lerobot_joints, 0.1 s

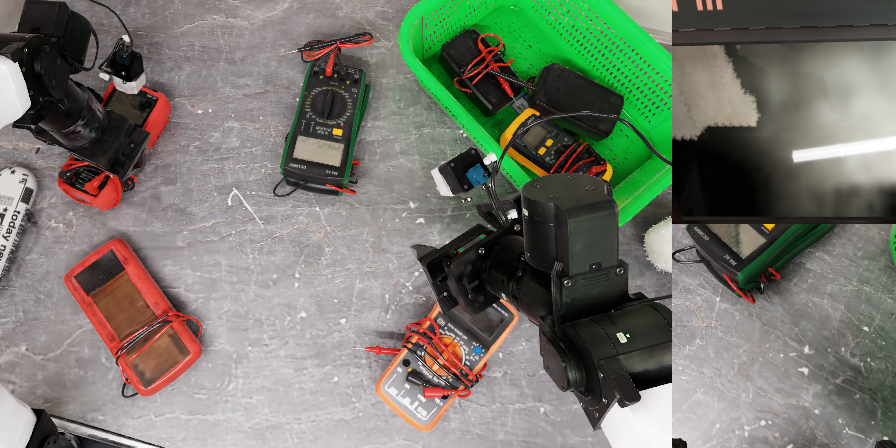R joints 28 89 64 -27 -12 -14, 347 -77 154, 44 48 -76, 73 -68 -1, 79. L joints 11 117 81 -52 1 22, 386 376 22, 6 -1 -100, -19 -98 0, 78. Camera 153 3 750, 28 7 -96, 25 -97 0
{"right_j1.pos": 28.3, "right_j2.pos": 88.6, "right_j3.pos": 64.4, "right_j4.pos": -26.6, "right_j5.pos": -12.0, "right_j6.pos": -14.4, "right_grip.pos": 89, "left_j1.pos": 11.2, "left_j2.pos": 116.6, "left_j3.pos": 81.4, "left_j4.pos": -51.6, "left_j5.pos": 1.5, "left_j6.pos": 22.3, "left_grip.pos": 89}

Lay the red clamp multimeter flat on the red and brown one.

{"right_j1.pos": 28.3, "right_j2.pos": 88.6, "right_j3.pos": 64.4, "right_j4.pos": -26.6, "right_j5.pos": -12.0, "right_j6.pos": -14.4, "right_grip.pos": 88, "left_j1.pos": 11.2, "left_j2.pos": 114.2, "left_j3.pos": 85.1, "left_j4.pos": -57.4, "left_j5.pos": 1.5, "left_j6.pos": 22.3, "left_grip.pos": 81}
